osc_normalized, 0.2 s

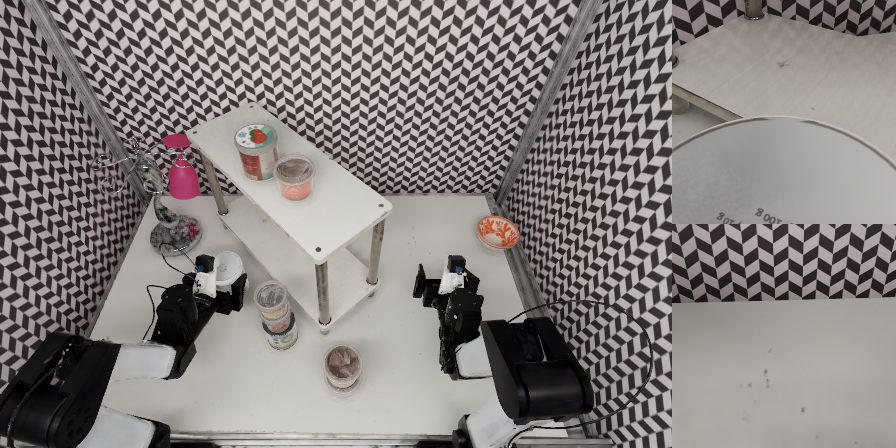R 377 -297 127, 98 -4 -18, -4 -100 0, 90. L 371 220 120, 93 -23 -27, -25 -97 -1, 84. Camera -107 -48 883, 64 0 -77, 0 -100 -1

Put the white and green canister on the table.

[0.000, 0.000, 0.000, 0.000, 0.000, 0.000, -1.00, -0.025, -0.008, -0.132, 0.005, 0.034, -0.013, 0.04]
